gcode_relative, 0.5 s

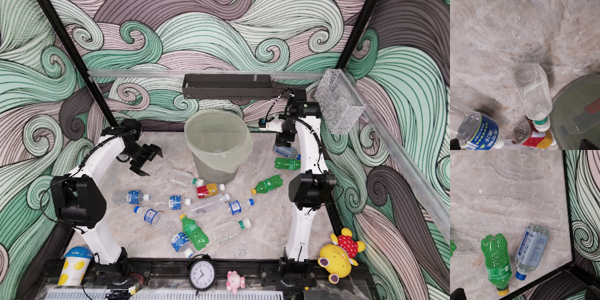R 485 -302 257, 44 12 -89, 89 -18 41, 91. L 389 241 162, 19 -28 -94, 81 -50 31, 94. Camera -127 -71 879, 64 0 -76, 1 -100 0

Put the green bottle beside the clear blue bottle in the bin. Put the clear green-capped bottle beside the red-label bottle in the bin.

T1 G91 G1 X3.3 Y-18.3 Z-47.6 A-5.9 B6.9 C0.7 S90.3
T2 G91 G1 X11.8 Y-5.5 Z-16.6 A-3.1 B5.6 C7.2 S94.1
